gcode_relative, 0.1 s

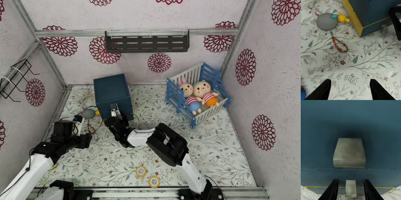R 404 116 112, 91 25 -32, 27 -96 2, 42. L 255 265 133, 63 -9 -77, -16 -99 -1, 64. Camera -139 -80 884, 64 0 -76, -1 -100 -1

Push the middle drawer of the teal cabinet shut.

T1 G91 G1 X-6.1 Y-1.4 Z-0.1 A0.0 B0.0 C0.0 S40.6
T2 G91 G1 X0.0 Y0.0 Z0.0 A0.0 B0.0 C0.0 S62.7
